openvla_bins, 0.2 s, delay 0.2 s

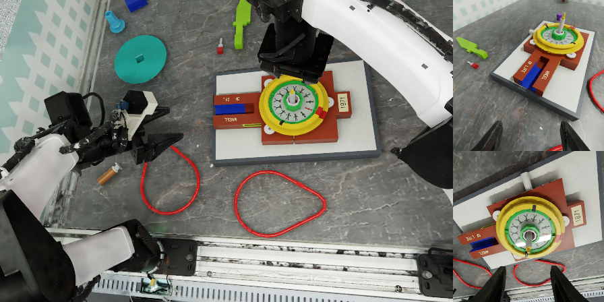R 119 -133 601, 17 27 95, 92 30 -25, 48. L -115 -55 691, 85 -30 43, 46 82 -35, 58. Camera 712, -20 -31 -93

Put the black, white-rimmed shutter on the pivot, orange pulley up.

152 121 126 128 126 124 133 128 128 128 128 128 128 161
